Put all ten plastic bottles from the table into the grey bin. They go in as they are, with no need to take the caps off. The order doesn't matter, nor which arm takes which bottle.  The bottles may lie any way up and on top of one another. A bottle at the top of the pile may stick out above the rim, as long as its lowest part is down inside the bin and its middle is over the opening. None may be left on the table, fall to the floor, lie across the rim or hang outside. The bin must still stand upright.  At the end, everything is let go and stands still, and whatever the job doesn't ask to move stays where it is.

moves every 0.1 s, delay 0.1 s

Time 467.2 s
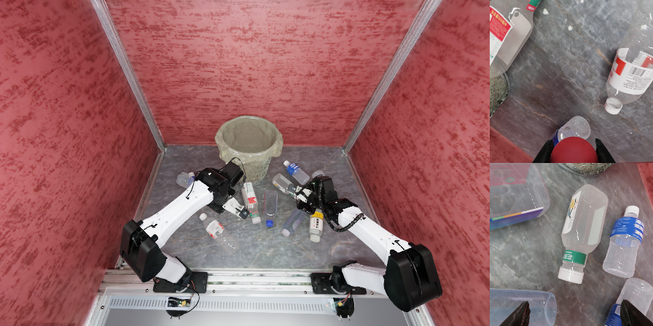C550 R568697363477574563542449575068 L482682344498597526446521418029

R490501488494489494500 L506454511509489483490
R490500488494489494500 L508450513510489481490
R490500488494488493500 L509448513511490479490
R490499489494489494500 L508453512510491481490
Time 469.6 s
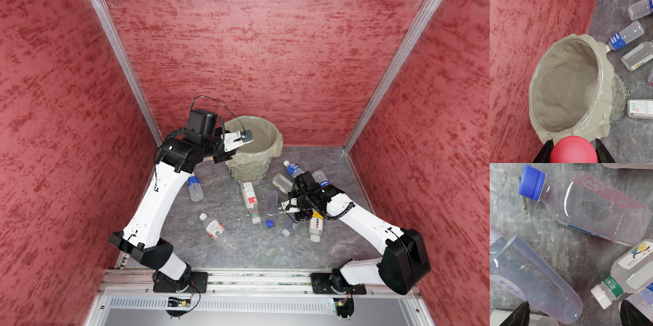C550 R556698348479593531476464590068 L496621371550555567528563428029

R498503483492489492500 L508432518516495476490
R498504481492488492500 L507430518516494474490
R499505480492488491500 L506428518516494473490
R501504481492490492500 L505432515515495475490
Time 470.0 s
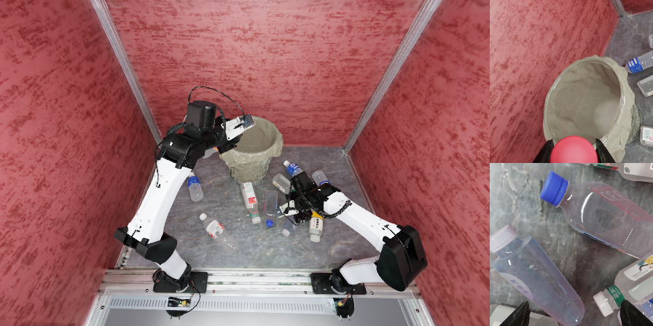C550 R555699346481595525465470588068 L499611376554542573542561433029

R501504481492489491500 L504430516516495474490
R501504481492488491500 L503430516516494473490
R501504479492487490500 L503429516516494471490
R501505479491487490500 L502429516515494471490
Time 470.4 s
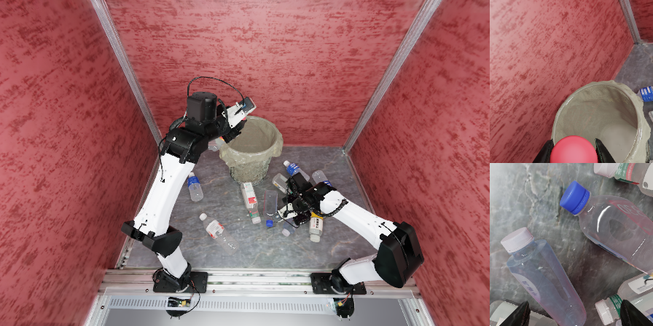C550 R553699343483596520456474586068 L502603382556531577554557438029

R503504480492488490500 L501433514514494471490
R503504481492489491500 L500436513514494471490
R504503481492490491500 L499443511511494471490
R504503482492490491500 L499446511510494471490
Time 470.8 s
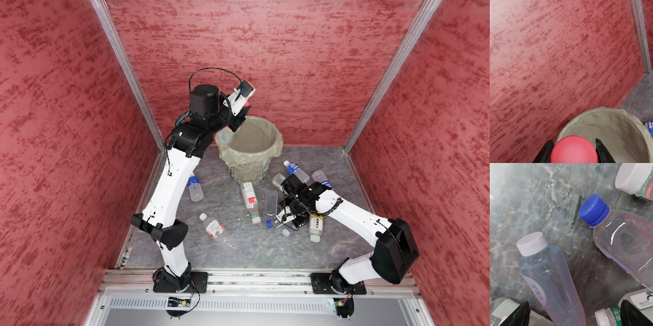C550 R552701339487598514444481581068 L505595389556516581570544443029

R505503482492491492500 L498450510509494472490
R505503482493491492500 L497454508508495473490
R505502482493491492500 L496457505508496475490
R504502482493491491500 L497458502508496476490
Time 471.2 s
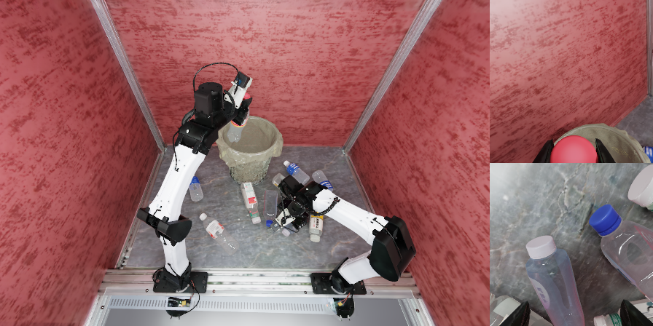C550 R551701337490599511437485577068 L506593396552509585580529447029

R505502483492491491500 L497461502507497478490
R506503483492492491500 L498467503506497480490
R508502485493493492500 L499470502507498483490
R507501484493493492500 L498469500507498484490
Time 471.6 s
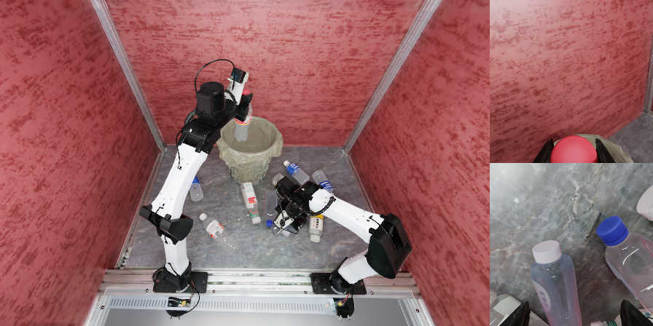C550 R549702335493599507432489572068 L506592399550505586585516450029

R507501484493493492500 L498467499508498484490
R507501485494494493500 L498466497509498486490
R508502485494495493500 L498468498508498486490
R508501485493495492500 L498471499508499486490
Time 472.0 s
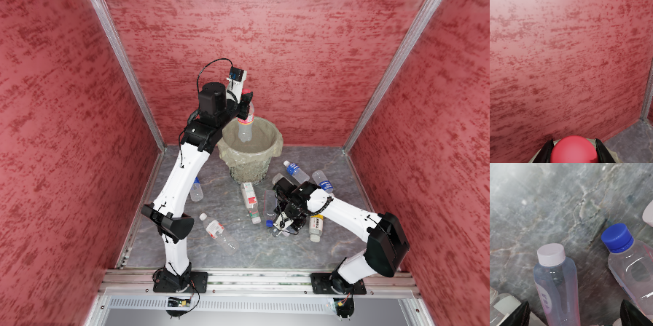C550 R549702334494600506428492569068 L506592400549503587587508451029

R508501485493495493500 L498471498508499488490
R508501487494496493500 L498471496509499490490
R509500488495497494500 L497467494510499491490
R509500488495498494500 L496466493510499492490
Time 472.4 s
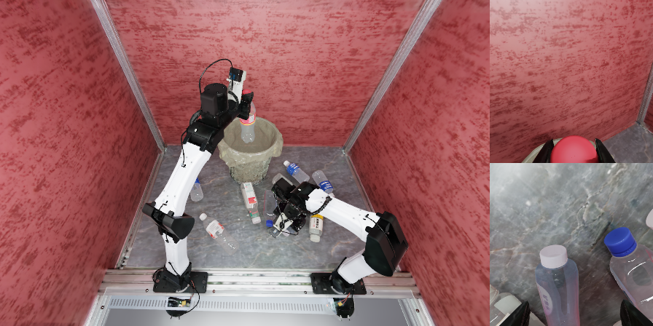C550 R549702333495600505426494567068 L507593402548504588588503452029

R509500488495498494500 L496466492511500492490
R508500489495498495500 L497466492511500493490
R507500492496499496500 L497468492510500493490
R505501495497500497500 L497472492508500495490
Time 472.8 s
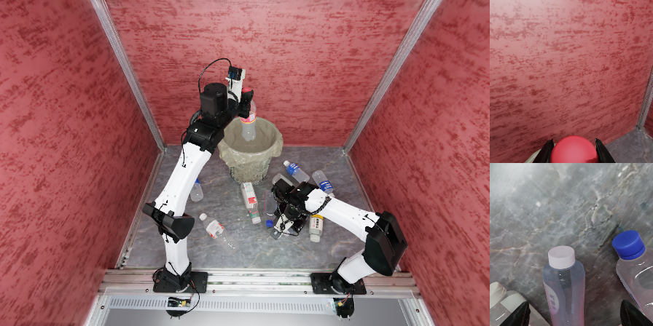C550 R550702332499600502425498566068 L507591402548500588588502452029

R503500497 L497477493507500496490
L496481494506500497490
L498490496503500498490
L498496497
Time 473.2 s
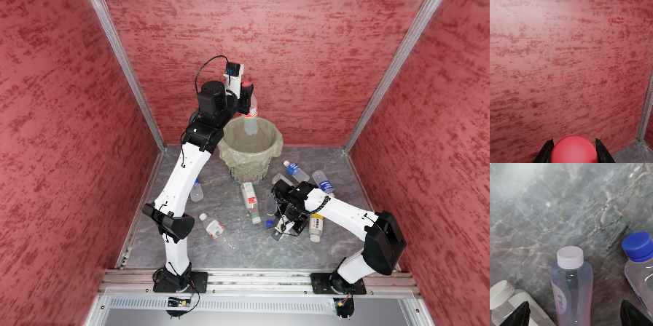C550 R551702330501600500425501566068 L507586401548493588588501452029

L498499497
L498499497
L498499497
L498499497
L499500498
hold
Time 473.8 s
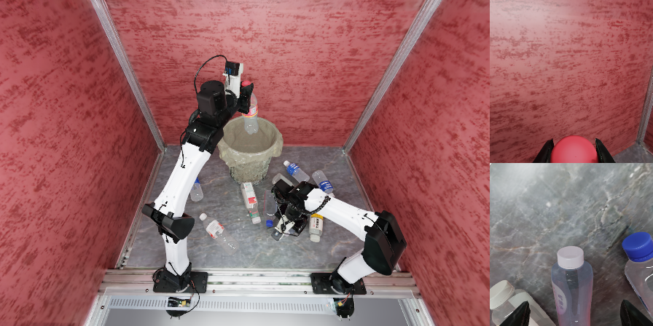C550 R551702330501600499425501566068 L506585401547491588588501452029

L500502500
L501504501
L501505502
L501505502
L501505502
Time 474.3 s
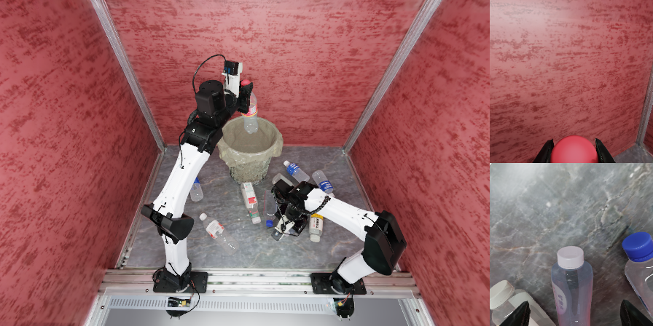C550 R551702330501600500425501566068 L506584400547491588588501452029

L500504501
L500503501
L500502501
hold
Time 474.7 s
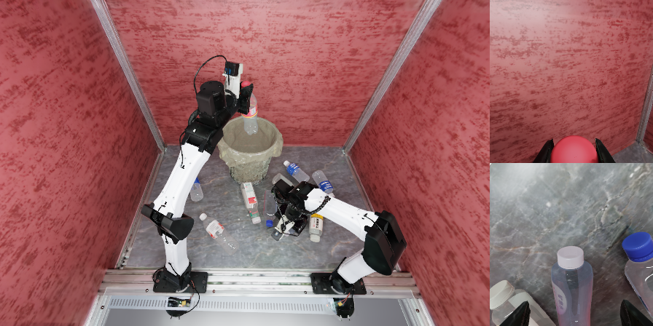C550 R551702330501600500425501566068 L506585400548492588588501452029

hold
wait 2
R500508500 L502506504499500501490
R500515499500499500500 L504513507497500502490
R503527496 L507525513494500504509
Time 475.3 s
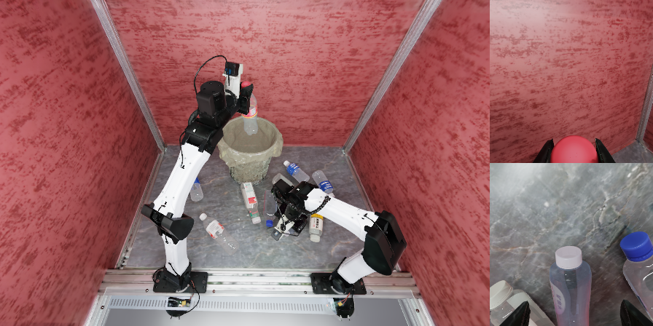C550 R550703331500600501425500566068 L506585400548493588588501452029

R506538492499498499500 L510536519491500505500
R506543493 L513546524489500507500
R502543497 L516555529487500507500
R500538501 L517561532486500508500
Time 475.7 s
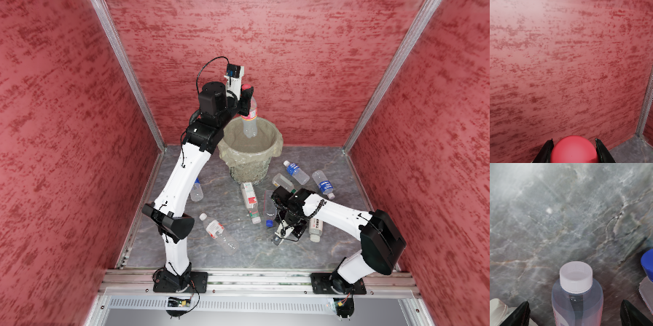C550 R552712329501600500424501565068 L507590402548498588588501452030

R499534501 L517561531486500508500
R499526501 L516559529487500508500
R500520499 L515556527488500507500
R502514498 L514553525489500507500
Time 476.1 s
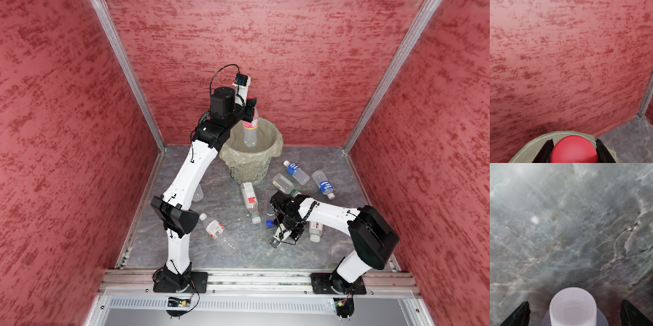C550 R551721330500600501424500565068 L511605409547512587588500452030

R503511496 L513551523490500506500
R505509495498499499473 L513550523490500506500
R505509494498499498473 L513550522490500506500
R506509493497499498464 L513552522490500506500
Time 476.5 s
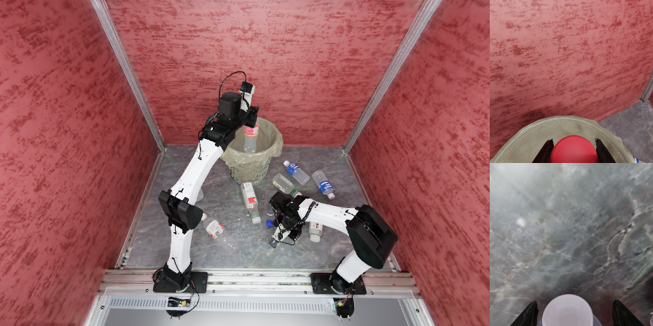C550 R550722331499600502424497565049 L513617414546522586588500452030

R507509493497499498477 L513554522490500506500
R507508493497499498467 L513553521491500506500
R507508493497499498468 L513551521491500506500
R507497493497499498468 L512551520491500506500
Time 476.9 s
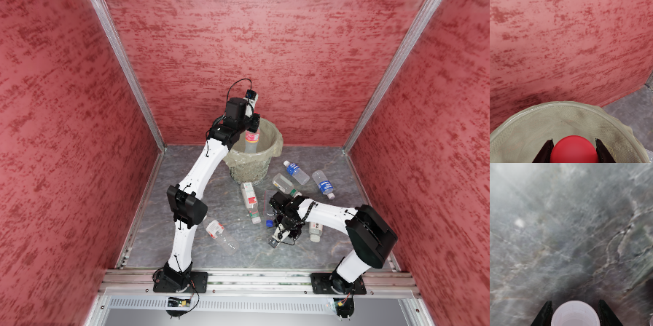C550 R550723331499600502424497565033 L516631420545533583588500452030

R506486494497499498490 L512550519492500505500
R508472493499500498490 L511553517491500506500
R508459493501501499490 L511553517491500506500
R505447498505503503490 L511551516492500505500
